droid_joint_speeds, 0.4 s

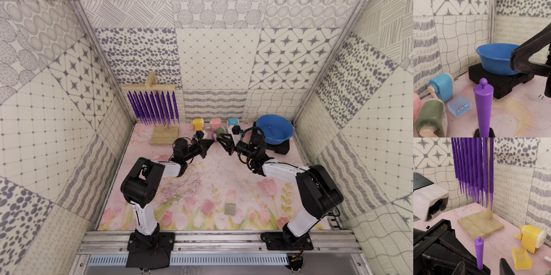R joints 26 97 53 43 -31 -1, 401 -10 246, 55 84 -2, 84 -55 -1, 28. L joints -23 107 50 54 34 1, 421 30 191, 55 -83 -2, -83 -55 1, 4. Camera -119 61 881, 63 0 -77, 0 -100 0

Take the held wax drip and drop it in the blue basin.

[0.06, 0.11, 0.11, 0.00, 0.06, 0.00, 0.70, 0.00, 0.00, 0.01, -0.02, 0.00, -0.01, 1.00]
